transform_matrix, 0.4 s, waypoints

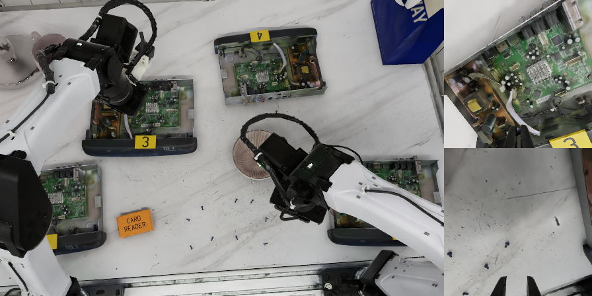R 159 -156 65, -4 -3 -100, -48 -87 5, 18. L 405 180 94, 18 1 -98, -52 -85 -10, 4. Camera 39 -1 833, 32 -2 -95, -7 -100 0
right matrix: 0.875 -0.482 -0.043 0.159 -0.484 -0.875 -0.028 -0.156 -0.024 0.046 -0.999 0.065; gripper: 0.018
left matrix: 0.834 -0.519 0.184 0.405 -0.530 -0.848 0.008 0.180 0.152 -0.105 -0.983 0.094; gripper: 0.004

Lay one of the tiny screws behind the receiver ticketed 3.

right matrix: 0.808 -0.589 -0.011 0.164 -0.589 -0.808 -0.005 -0.149 -0.006 0.010 -1.000 0.030
left matrix: 0.940 -0.275 0.203 0.492 -0.290 -0.956 0.050 0.208 0.180 -0.106 -0.978 0.087; gripper: 0.000
